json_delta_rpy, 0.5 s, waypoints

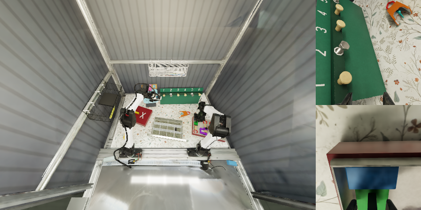R 289 -353 44, 0 1 -100, -27 -96 -1, 31. L 468 41 217, 21 -81 -55, -75 22 -62, 34. Camera -147 49 897, 61 1 -79, -1 -100 -2

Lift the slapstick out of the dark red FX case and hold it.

{"right": {"position": {"x": -4.8, "y": 1.4, "z": -7.0}, "rotation": {"roll": 0.0, "pitch": 0.6, "yaw": 0.0}, "grip": 0.00}, "left": {"position": {"x": 0.0, "y": 0.1, "z": -0.1}}}
